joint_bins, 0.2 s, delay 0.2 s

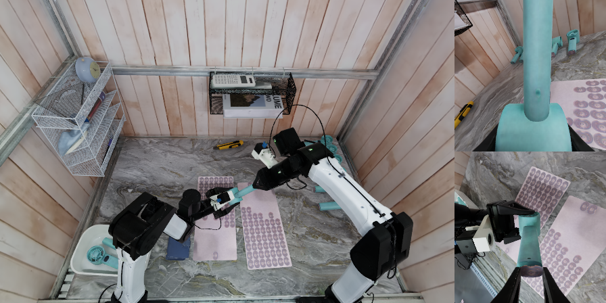R joints 24 98 94 -64 -24 0, 333 -83 220, 15 52 -84, 51 -77 -39, 28. L joints -30 116 38 69 32 27, 352 -5 105, 45 -88 -13, -84 -38 -38, 52. Camera -93 48 896, 64 -3 -76, -2 -100 3

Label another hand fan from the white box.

129 128 126 130 128 128 66 128 128 128 128 128 128 30
